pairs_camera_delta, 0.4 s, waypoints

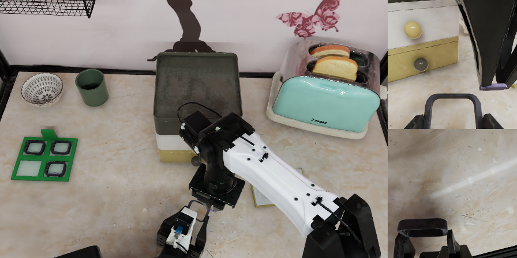R 42 169 786, -7 66 75, 90 36 -24, 13. L 2 199 810, 42 -65 63, 90 38 -21, 49. Camera 867, 2 -54 -84

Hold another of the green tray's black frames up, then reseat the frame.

R: position x=-11 y=-1 z=+5 rotation rx=+0.5 ry=-0.2 rz=+0.4 grip=-13 | L: position x=+17 y=-3 z=-5 rotation rx=+2.5 ry=+0.7 rz=-1.2 grip=-15
